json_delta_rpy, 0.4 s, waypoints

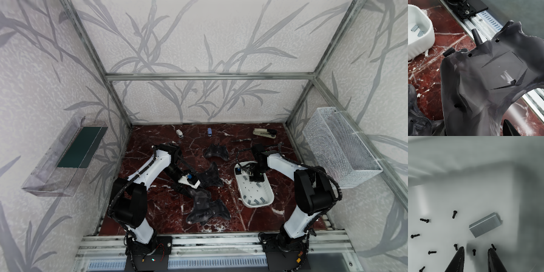R 308 -213 26, 4 14 -99, 100 -5 3, 22. L 189 105 165, -46 -64 -62, -83 56 3, 51. Camera -82 64 912, 62 -2 -79, -2 -100 0

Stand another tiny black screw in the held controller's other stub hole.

{"right": {"position": {"x": -1.2, "y": 2.8, "z": -5.7}, "rotation": {"roll": 0.0, "pitch": 1.2, "yaw": -0.1}, "grip": 0.13}, "left": {"position": {"x": -0.2, "y": 0.1, "z": 0.0}, "grip": 0.13}}
